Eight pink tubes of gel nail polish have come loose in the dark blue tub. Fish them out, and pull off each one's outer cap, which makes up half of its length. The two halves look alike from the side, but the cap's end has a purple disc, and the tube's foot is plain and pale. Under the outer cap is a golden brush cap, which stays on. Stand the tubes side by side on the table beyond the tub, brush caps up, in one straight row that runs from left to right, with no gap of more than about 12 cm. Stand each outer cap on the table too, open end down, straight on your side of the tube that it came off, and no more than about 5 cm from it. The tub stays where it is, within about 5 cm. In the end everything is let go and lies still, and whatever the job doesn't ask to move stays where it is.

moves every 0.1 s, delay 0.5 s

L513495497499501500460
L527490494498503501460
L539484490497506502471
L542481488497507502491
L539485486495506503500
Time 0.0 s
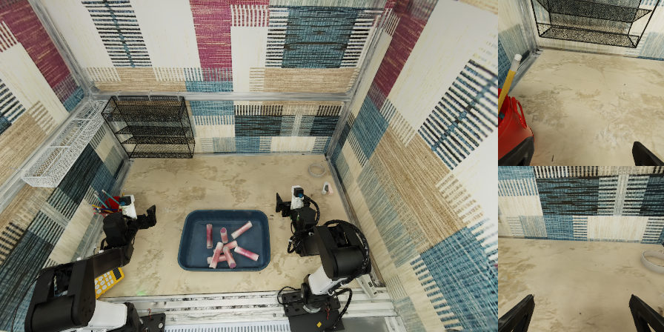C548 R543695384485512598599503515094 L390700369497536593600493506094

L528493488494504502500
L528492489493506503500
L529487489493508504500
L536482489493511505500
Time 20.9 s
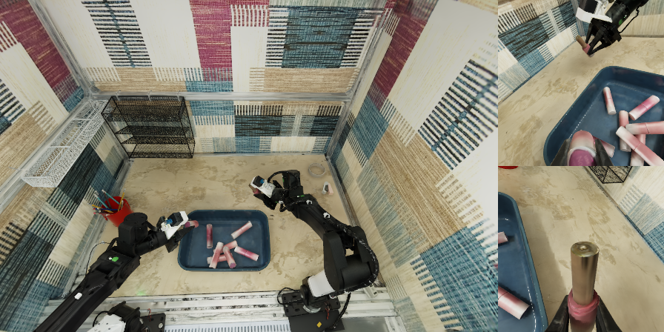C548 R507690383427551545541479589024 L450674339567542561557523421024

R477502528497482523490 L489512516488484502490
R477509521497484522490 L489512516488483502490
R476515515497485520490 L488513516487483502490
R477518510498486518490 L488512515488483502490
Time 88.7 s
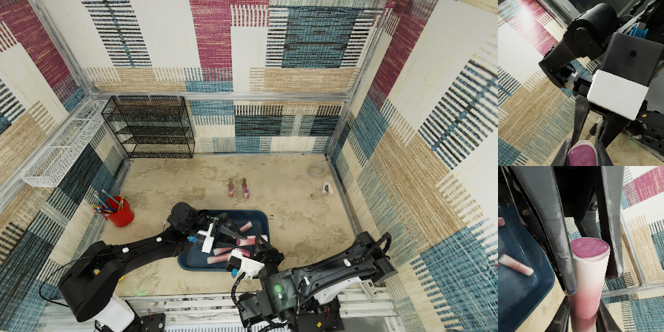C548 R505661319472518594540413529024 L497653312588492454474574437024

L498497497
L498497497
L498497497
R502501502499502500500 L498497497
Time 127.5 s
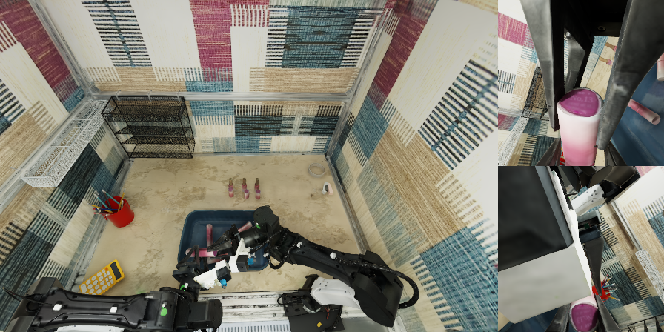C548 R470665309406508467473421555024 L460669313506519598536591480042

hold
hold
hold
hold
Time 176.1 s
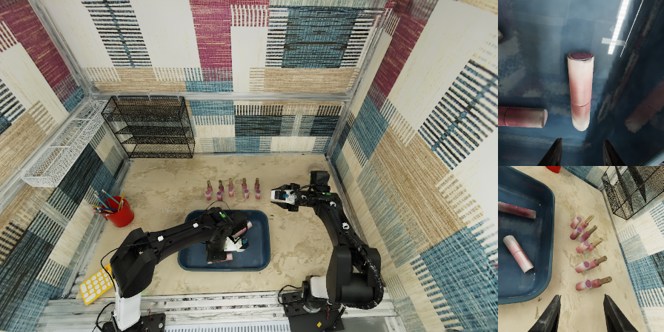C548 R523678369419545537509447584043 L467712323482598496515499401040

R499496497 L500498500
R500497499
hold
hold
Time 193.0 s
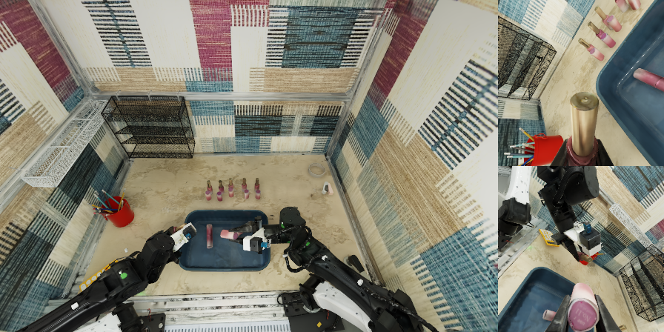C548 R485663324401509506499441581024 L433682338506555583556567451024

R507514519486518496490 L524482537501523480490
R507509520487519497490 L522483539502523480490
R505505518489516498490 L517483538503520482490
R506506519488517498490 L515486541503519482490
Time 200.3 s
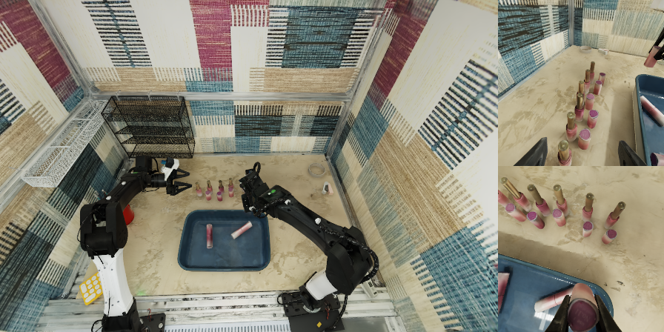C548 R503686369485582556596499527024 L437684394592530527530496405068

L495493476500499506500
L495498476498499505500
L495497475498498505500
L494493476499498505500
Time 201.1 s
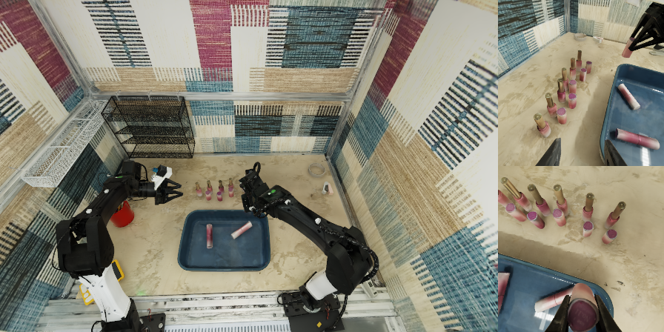C548 R503686369485582556596499527024 L432682377587540527533492406042

R458504507500498500490 L496495478499499504500
R458504508501499499490 L496495480499499504500
R472502506 L497496484499499504500
R472501506501500499490 L498496484499499504500
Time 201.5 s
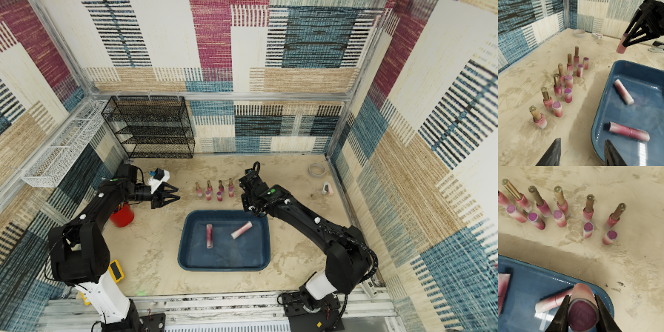C548 R500685371484582556596500528024 L430680372586543528534493406042

R470502507 L498496483499499503500
R461502509501500499490 L497496481499498503500
R472506503 L497495483500498503500
R474508501499500497490 L497495483500499503500
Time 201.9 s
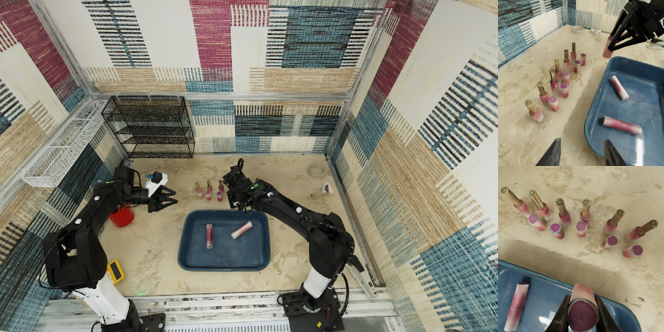C548 R486686374481582555595500532024 L429680368585545528534493406042

R473507503499500496490 L497495483500499504500
R464505507500499497490 L497496482499499504500
R474508501499500496490 L497497483499499503500
R475511499498500495490 L497496483499499503500
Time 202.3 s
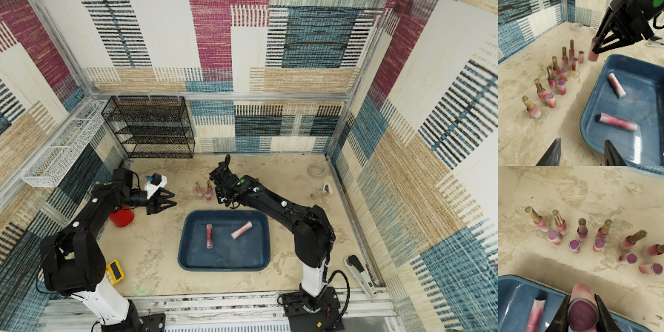C548 R474685378478580556594502534024 L428680365584547528535492407042

R474511501498500495490 L497497482499499503500
R466509505499499496490 L497497480499499504500
R467519505498499495490 L497496479499499504500
R470527505498499494490 L497496479499499504500
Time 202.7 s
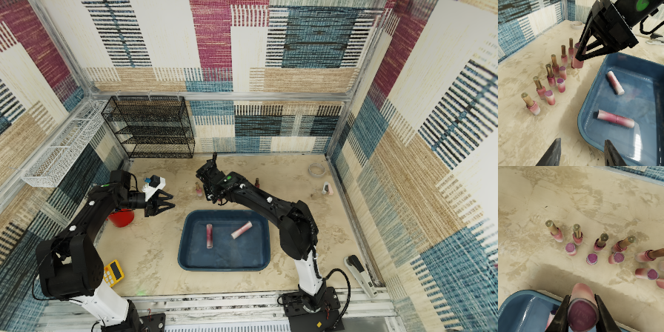C548 R462685382476579556593502536024 L428679363583548528535493407042

R474533506498500494490 L497497480499499504500
R482541507497500494490 L498498479498499504500
R489546508498500494490 L498499478498499504500
R494545507498501495490 L499498479498499504500
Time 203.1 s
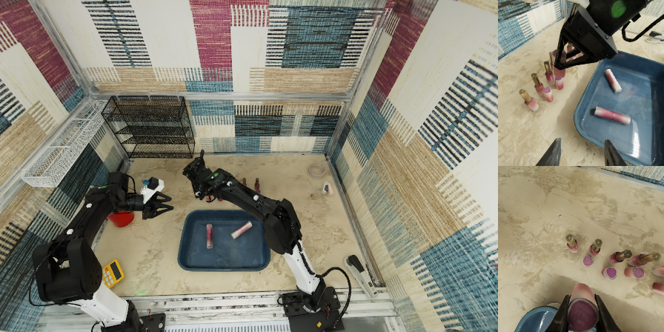C548 R451685386474578557592503538024 L427679360582549528536493407042

R495545509499501496490 L498498478498498504500
R494546511 L498498476498498504500
R496536508 L498499479498498504500
R499536506 L498499479498499504500
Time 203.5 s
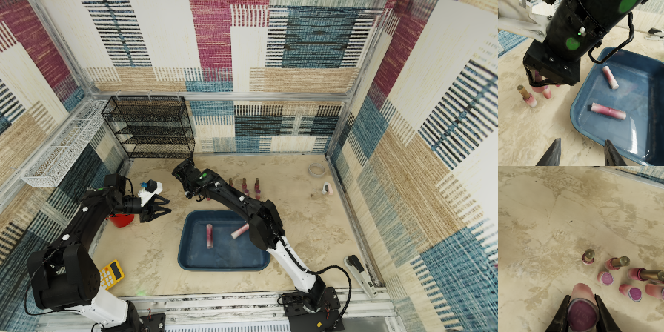C548 R442695389475580555592501539024 L426679357581551528536494407042

R502538505 L498500478497499505500
R502538503 L498501475497499505500
R503538501 L498500473497498505500
R503530499499499497490 L501501475497498505500
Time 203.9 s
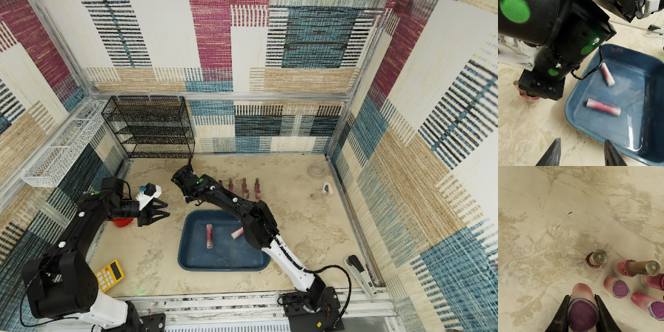C548 R440706392476580555592501539024 L425678352579553529538494408042

R503523498499499497490 L504503477496498506500
R503517499500499497514 L507505480496498506500
R503516498499499497513 L509506481495498506500
R506503493499499496511 L512505482495498506500
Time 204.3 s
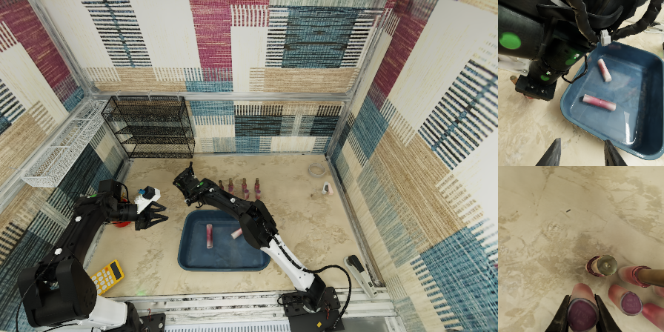C548 R439713393476580555592501538024 L425678348578556529538494408042

R508489489499499496500 L511505484496497507500
R510473486499498497500 L509505486496497506500
R512458484499498497500 L507504488497496506500
R512446484500497498500 L505504490497496505500
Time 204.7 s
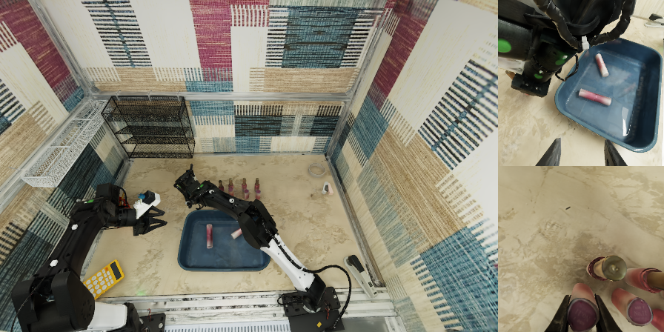C548 R439714394475579556592502539036 L425678343575560528540494408042

R509444485 L504504491498497505500
R509447486503496501508 L504503492498497504500
R511455485503494501508 L504503493499498504500
R513464484502493500505 L504503493499498503500
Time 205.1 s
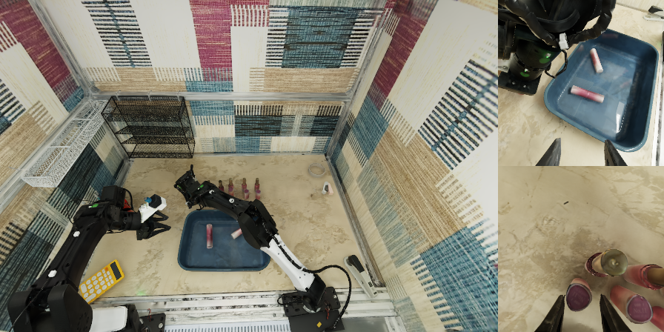C548 R441714392478581554592499539036 L429679340572564527541493409042

R511470487502494501500 L504502493500498503500
R507474490502495502500 L503502493500498503500
R507478492502495501500 L503501493
R506477493502496502500 L502501494
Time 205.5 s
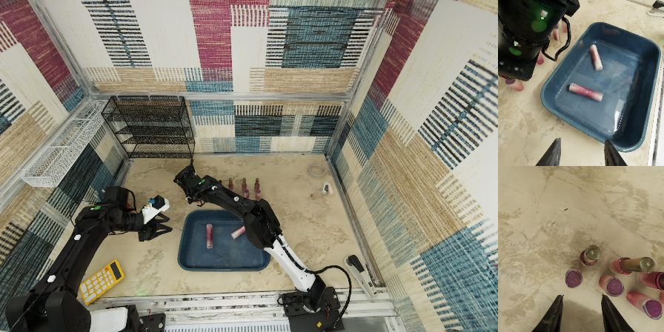C548 R444703390477581554591499541043 L430680339569567526542492410042

R506476494502496502500 L502501494
R506475494502496502500 L502501494
R506475494503496502500 L503501494
R506479495502498502500 L502501494
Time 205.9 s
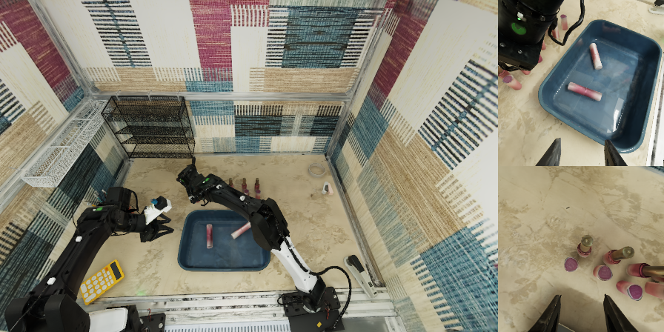C548 R446698387475581553589498545043 L431681339568568526543492410042

R505481496502498502500 L501500495
R503483497 L500500497
R504484497 L500501497
R504484497 L501500497
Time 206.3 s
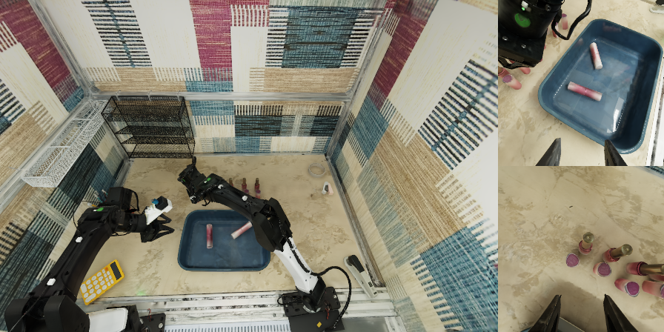C548 R447696386473580553588498548043 L431681339568569526543492410042

R504484497
R502484498
R501489499
R501497499
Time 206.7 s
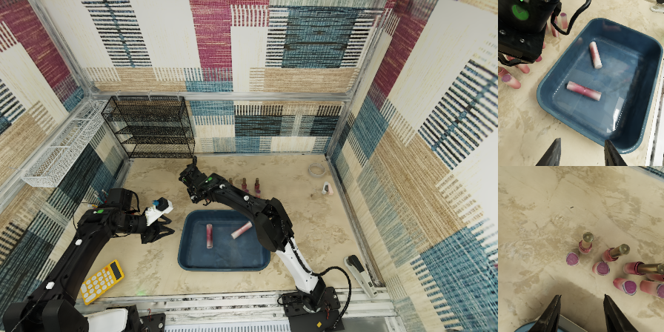C548 R447695385472580553587498549043 L432681338567569527544493410042

R500503500
R500505500
R500504500
R500504500
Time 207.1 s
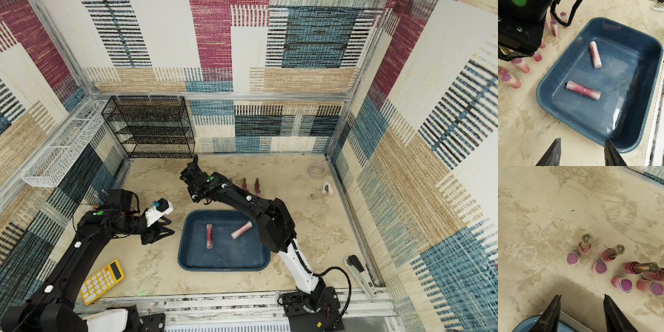C548 R448691385470579554587499550043 L432681337567569528544493410042

R500504500
R500504500
R500504500
R500503500
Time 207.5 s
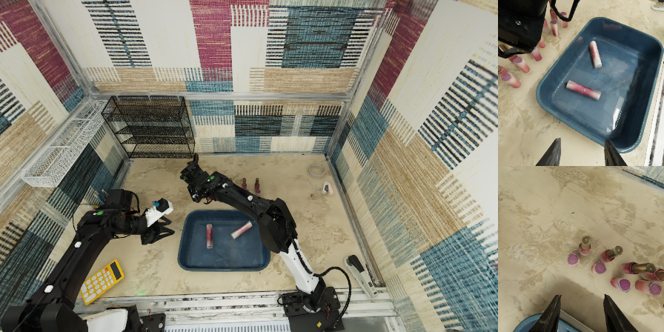C548 R448690385470579554587499550043 L432681337567569527544493410042

R500503500
R514499496502495500500 L504502501499500501500
R528495493503489500500 L508503502498500502500
R531489492504487500500 L508504502498499502500
R529471498509484505500 L507504504498498503500
R525465498512481507500 L507505505498497503500
R525472494511481506500 L507505505499497503500
R526476494512480505500 L507506505498497503500
R527479494512479504500 L507506506498497503500
R525481493512480503500 L507504506499497503500
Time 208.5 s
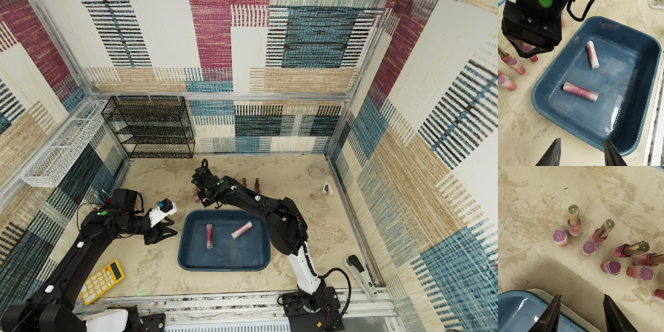C548 R460694382469581550582496557043 L435681337566571526543493410042

R526479494513479503500 L507505506499497503500
R527479493514478504500 L507506507498497503500
R525481492513479503500 L507506507498497503500
R524482491513480503500 L517511510497496505500
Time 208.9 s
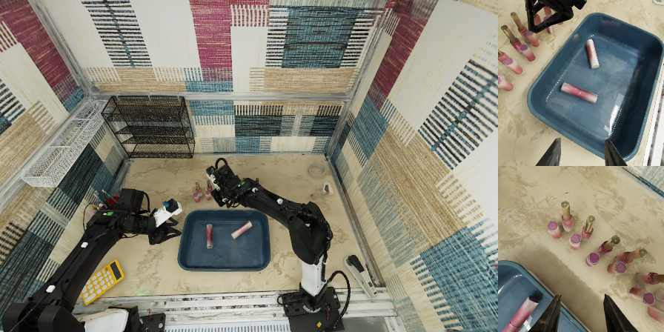C548 R473690379459576550571492570043 L438683337564573525544493410042

R521482491513480503500 L528514514496495507500
R522484489513480503500 L536517518495495509500
R516486492510484503500 L526512519497493508500
R515486491511484503500 L524507524499492508500
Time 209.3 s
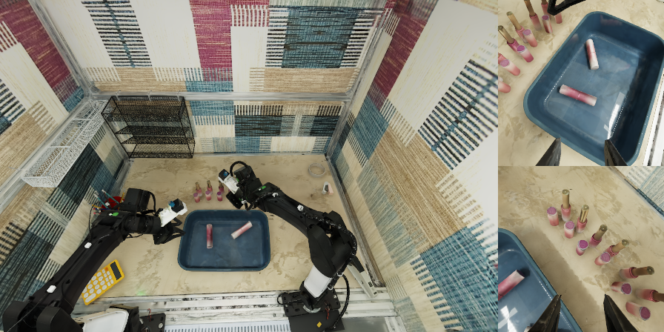C548 R486687377451571550559486579043 L441683337562575525544493411042

R516487490511483503500 L527505525500491508500
R523488488512482503500 L536507526500493509500
R517488491510485503500 L528507523500493507500
R515488489511484504500 L527508522499492507500
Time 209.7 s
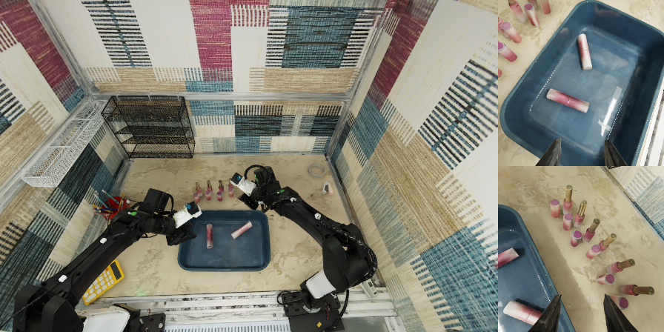C548 R496685375443566549548478585043 L452690337556581518543490410042

R516489487511482504500 L528508523499492508500
R522490485511481504500 L537509523498493509500
R517489488510484503500 L528510518498494508500
R514491484509483503500 L525513516497493509500
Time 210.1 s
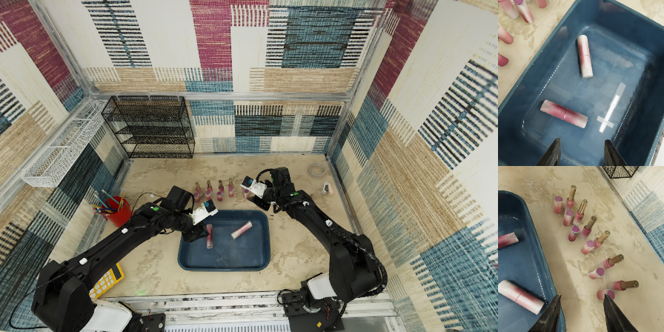C548 R505683374437561549539471587043 L463693340548586518546492412042

R514494482508483504500 L525515515496493510500
R519495481508482504500 L532517517496493511500
R515495483506485504500 L525517513497494510500
R508495482505486504500 L516521509496494511500
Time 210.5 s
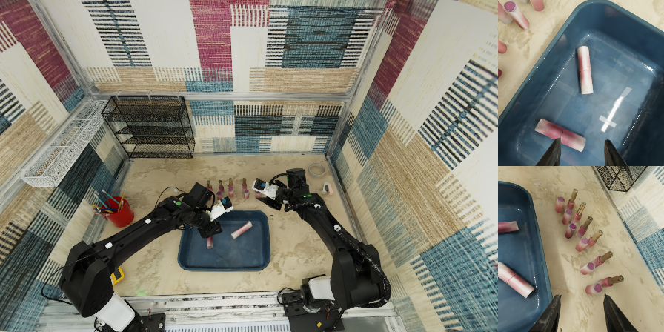C548 R514680374431554548530461587043 L474695345542589518550494413042

R503495484504487504500 L509520508496494511500
R503495486503488504500 L509520510496494510500
R504495489502490504500 L508520507496495509500
R502495490501492504500 L505518505496496509500
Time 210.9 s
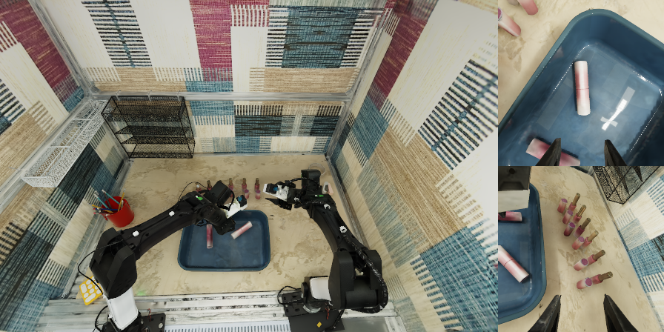C548 R522679372425549545521453586043 L485700348534593516553496415042

R499495493500494504500 L501516504497496508500
R497494495499495504500 L499515504498497507500
R496495496498496504500 L496515503498497506500
R496495497497497504500 L497515503498497506500
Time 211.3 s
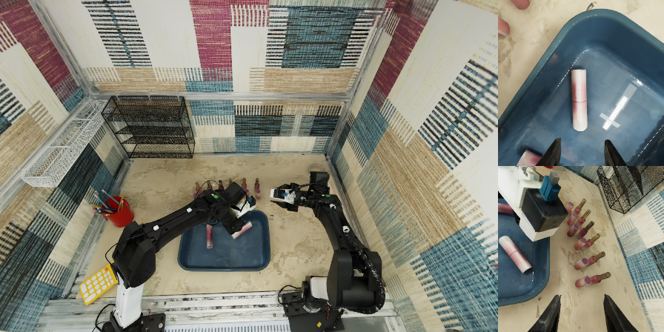C548 R524678369421546541514448584043 L489704350526596514556497417042

R497496498497497503500 L498515504498498506500
R497496498497498503500 L499514504499498505500
R498496498497498503500 L499511504499498504500
R498498498498499502500 L498508503500499504500
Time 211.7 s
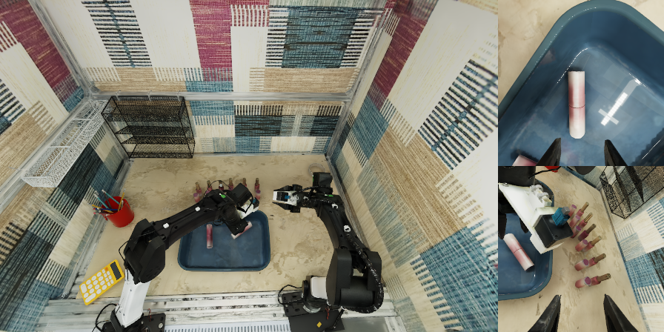C548 R525678368420545539511446584043 L490708350521597512558497418042

R499499499 L499507503500499503500
L499507503500499503500
L499507503500499503500
L499506503499499503500
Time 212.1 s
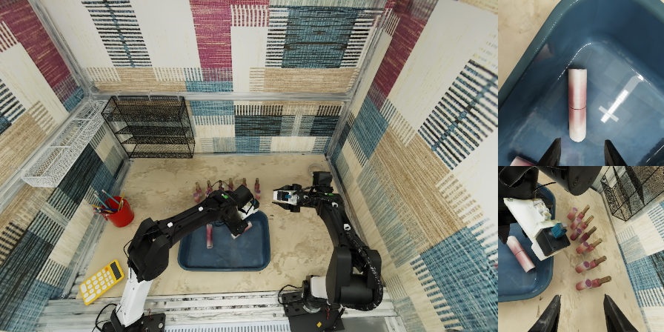C548 R524677368418544537510448585043 L490710350519598511559498419042

L499504502
hold
hold
hold
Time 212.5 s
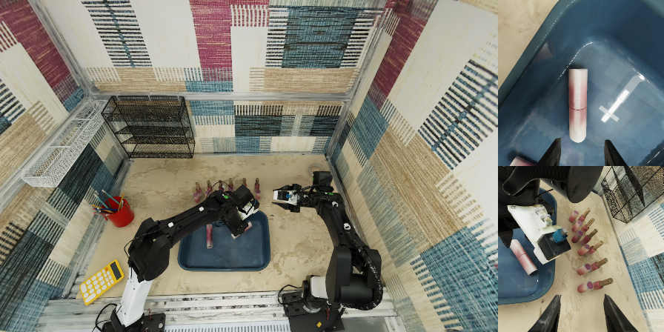C548 R524677367417543536511449585043 L490711350517598511559499419042

hold
hold
L500506502
L500513503
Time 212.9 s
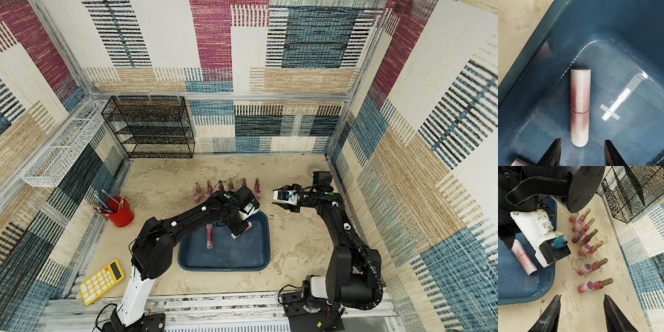C548 R524677367417543536511449585043 L490712351515598511560499420042

L501521503
L500527503
L498529501
L498525501
L498520502
L498517502
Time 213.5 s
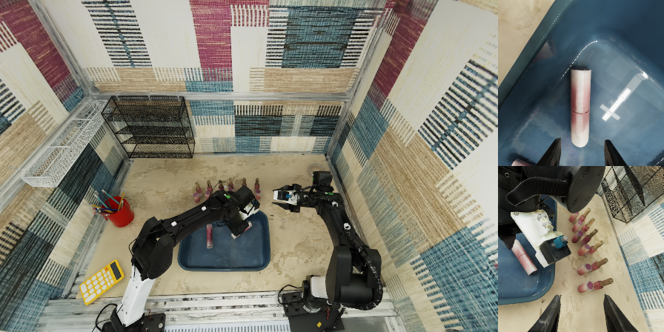C548 R524677367417543536511449585043 L490713351516598511560500420042

L498517502
L497518501
L497518501
L496517500
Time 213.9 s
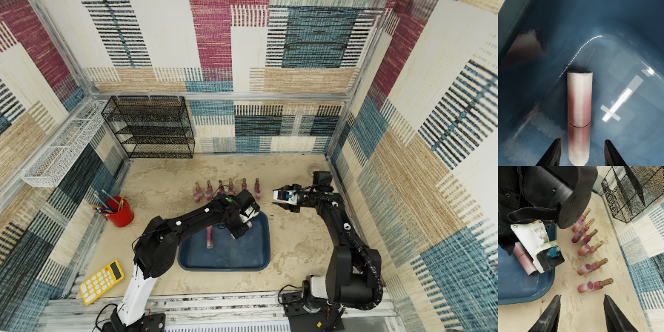C548 R524677367417543536511449585043 L490719351515598511560499420042

L496514500
L496511500
L496510500
L496510499
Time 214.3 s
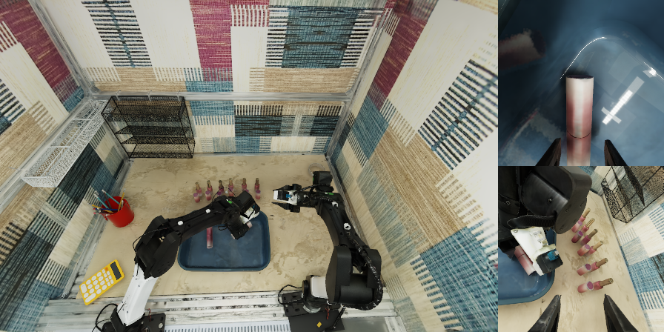C548 R524677367417543536511449585043 L491722351516598511560500420042

L495510499
L495510499
L495508499
L498504500
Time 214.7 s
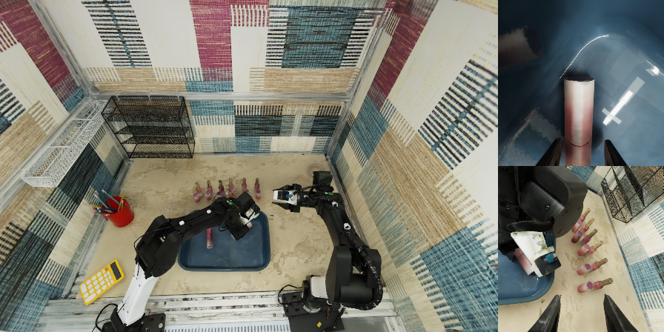C548 R524677367417543536511449585043 L491723352516598512560500420042

hold
hold
hold
L499500501501500500460
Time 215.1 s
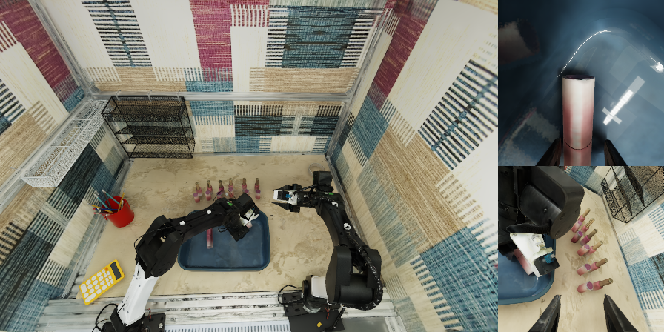C548 R524677367417543536511449585043 L490725351515598511560499420042

L499500501501500500460
L500500499500500500478
L500500499500500500477
L500500499500500500477
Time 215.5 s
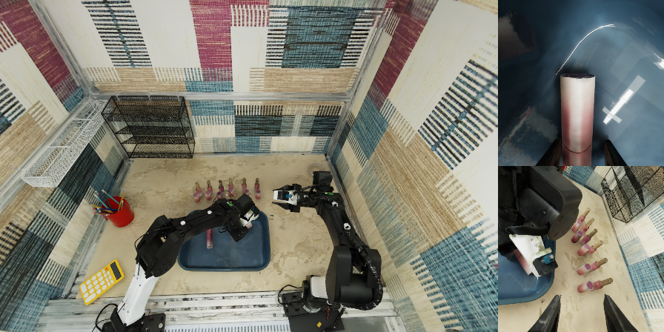C548 R524677367417543536511449585043 L490725351515598511560499420042

L500487499503501500490
L500473499505501500490
L498459498509502500490
L497445497513502500490
L498432496516503499490
L496429491521505498490
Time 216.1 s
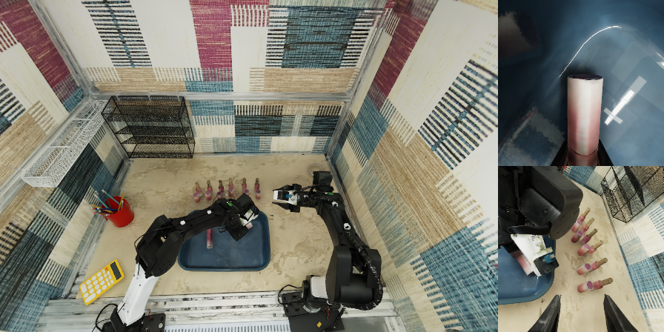C548 R524677367417543536511449585043 L490725352515598511560500420024

L491435487523505499490
L490452488519504500490
R492496491502496503500 L491457490522504499490
R483492481504493506500 L490459491526504498490
